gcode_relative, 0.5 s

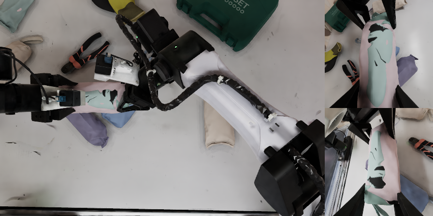R 313 91 124, -26 67 -69, 94 1 -34, 52. L 316 205 116, 22 -62 -75, -96 -1 -27, 50. Camera 160 -4 737, 21 0 -98, 1 -100 0

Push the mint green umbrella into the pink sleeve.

T1 G91 G1 X-0.4 Y3.9 Z-0.1 A0.1 B0.0 C-0.1 S10.4
T2 G91 G1 X0.0 Y0.0 Z0.0 A-0.1 B-0.1 C0.0 S10.5
